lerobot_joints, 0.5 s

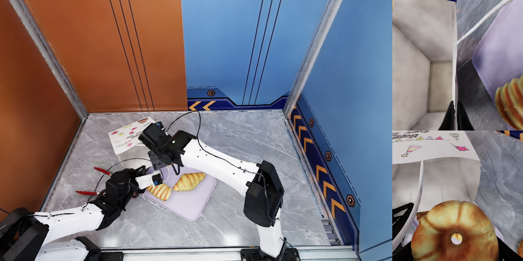R joints 56 110 104 -56 21 27, 313 48 210, 55 17 -82, 37 -93 7, 78. L joints -32 72 16 34 -17 66, 313 158 118, 90 -24 -35, -40 -21 -89, 2. Camera -141 -59 863, 66 0 -75, -2 -100 -1
{"right_j1.pos": 56.0, "right_j2.pos": 109.5, "right_j3.pos": 103.8, "right_j4.pos": -55.6, "right_j5.pos": 20.7, "right_j6.pos": 26.8, "right_grip.pos": 83, "left_j1.pos": -32.3, "left_j2.pos": 71.5, "left_j3.pos": 15.9, "left_j4.pos": 34.0, "left_j5.pos": -16.6, "left_j6.pos": 65.7, "left_grip.pos": 2}

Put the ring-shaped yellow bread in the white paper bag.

{"right_j1.pos": 56.5, "right_j2.pos": 110.2, "right_j3.pos": 97.9, "right_j4.pos": -40.5, "right_j5.pos": 21.6, "right_j6.pos": 22.3, "right_grip.pos": 81, "left_j1.pos": -32.3, "left_j2.pos": 71.5, "left_j3.pos": 15.9, "left_j4.pos": 34.0, "left_j5.pos": -16.6, "left_j6.pos": 65.8, "left_grip.pos": 0}
